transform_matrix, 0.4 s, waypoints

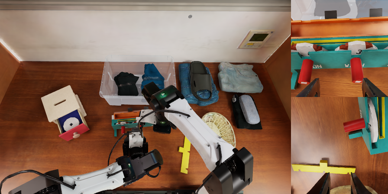R 270 -92 167, -2 -9 -100, 99 -15 -1, 20. L 249 27 108, 86 9 -50, 8 -100 -3, 45. Camera 60 -15 820, 47 -1 -88, 0 -100 1
right matrix: 0.150 0.989 -0.020 0.270 0.985 -0.151 -0.086 -0.092 -0.088 -0.007 -0.996 0.167; gripper: 0.020
left matrix: 0.499 0.084 0.863 0.249 0.012 -0.996 0.090 0.027 0.867 -0.034 -0.498 0.108; gripper: 0.045

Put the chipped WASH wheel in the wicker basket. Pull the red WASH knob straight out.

right matrix: -0.076 0.997 -0.027 0.317 0.926 0.081 0.368 0.005 0.369 0.003 -0.930 0.135
left matrix: 0.392 0.093 0.915 0.234 0.023 -0.996 0.092 0.008 0.920 -0.015 -0.392 0.090; gripper: 0.046
